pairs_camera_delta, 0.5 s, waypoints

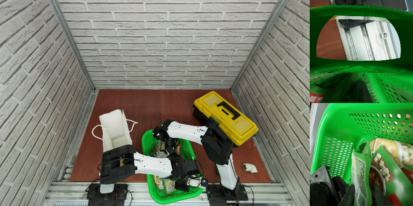R 72 345 756, -5 99 11, -48 -12 87, 25. L 169 422 758, 41 67 62, -27 74 -62, 0. Camera 883, 0 -63 -78

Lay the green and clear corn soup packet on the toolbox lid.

R: position x=-1 y=+4 z=-1 rotation rx=-1.5 ry=-0.2 rz=-1.1 grip=-1 | L: position x=+3 y=-1 z=-2 rotation rx=-0.2 ry=+0.8 rz=-0.3
